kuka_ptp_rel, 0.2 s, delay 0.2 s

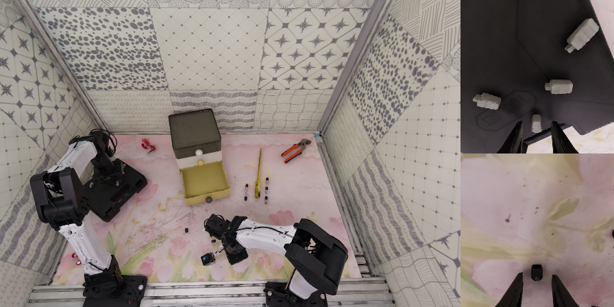R joints 61 91 47 -44 1 -56, 124 -90 21, 1 2 -100, 90 43 2, 31. L joints 16 115 92 -67 -1 -6, 366 408 84, -1 0 -100, 38 -93 0, 31. Camera -91 -79 908, 61 2 -79, 4 -100 1

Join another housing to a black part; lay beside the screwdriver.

R: PTP_REL {A1 -0.05, A2 -0.05, A3 0.03, A4 -0.05, A5 0.00, A6 -0.05}
R: GRIP(32.0)
L: PTP_REL {A1 0.02, A2 -0.04, A3 0.02, A4 -0.08, A5 0.00, A6 0.02}
L: GRIP(32.4)
